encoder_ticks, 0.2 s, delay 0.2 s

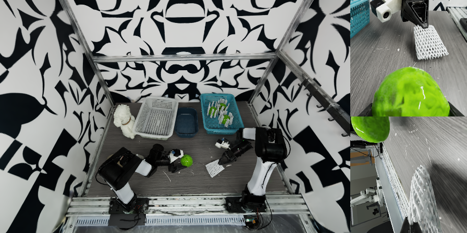R joints -7 117 62 -85 -49 -56, 203 -199 67, -40 81 -43, 19 -39 -90, 3. L joints -33 97 22 52 46 18, 215 13 71, 12 -94 -31, -99 -13 1, 67. Camera -127 63 907, 63 0 -78, -1 -100 0
1973,3374,2751,1085,1488,1405,3,1673,3157,2295,2635,2571,2255,67

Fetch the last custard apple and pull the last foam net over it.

1991,3210,2764,1080,1526,1588,0,1651,3177,2306,2653,2551,2240,57
